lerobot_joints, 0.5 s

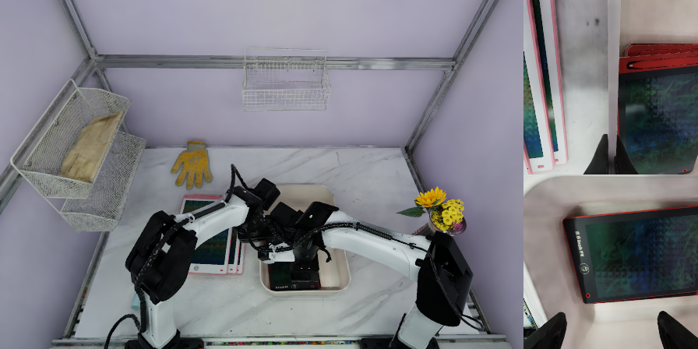R joints 53 99 79 -67 4 -37, 203 -51 113, 7 0 -100, 100 -1 7, 81. L joints -38 108 78 -49 3 -39, 302 55 69, 11 -17 -98, 0 -98 18, 4. Camera -126 65 895, 63 -1 -77, -1 -100 1
{"right_j1.pos": 52.6, "right_j2.pos": 98.7, "right_j3.pos": 78.7, "right_j4.pos": -66.5, "right_j5.pos": 4.0, "right_j6.pos": -37.0, "right_grip.pos": 85, "left_j1.pos": -37.9, "left_j2.pos": 107.7, "left_j3.pos": 77.8, "left_j4.pos": -48.9, "left_j5.pos": 3.2, "left_j6.pos": -39.0, "left_grip.pos": 4}

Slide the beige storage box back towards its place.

{"right_j1.pos": 52.6, "right_j2.pos": 98.8, "right_j3.pos": 78.7, "right_j4.pos": -67.0, "right_j5.pos": 4.3, "right_j6.pos": -36.9, "right_grip.pos": 86, "left_j1.pos": -37.6, "left_j2.pos": 106.9, "left_j3.pos": 77.5, "left_j4.pos": -51.7, "left_j5.pos": 2.4, "left_j6.pos": -38.0, "left_grip.pos": 0}
